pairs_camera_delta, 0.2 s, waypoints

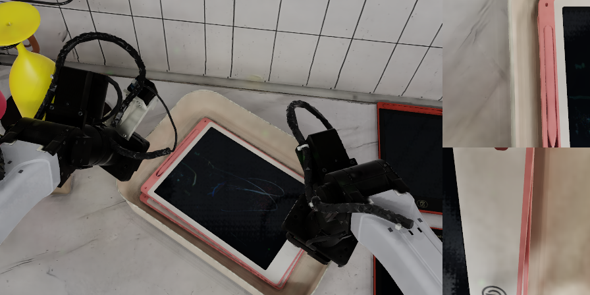R 135 156 767, -14 46 88, 83 54 -15, 20. L -140 1 797, 34 3 94, 81 51 -31, 3. Camera 766, 1 -51 -86

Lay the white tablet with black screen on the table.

R: position x=-2 y=+0 z=+6 rotation rx=+0.6 ry=-0.2 rz=+0.4 grip=+1 | L: position x=+0 y=+0 z=+0 rotation rx=-0.1 ry=+0.0 rz=+0.0 grip=-3
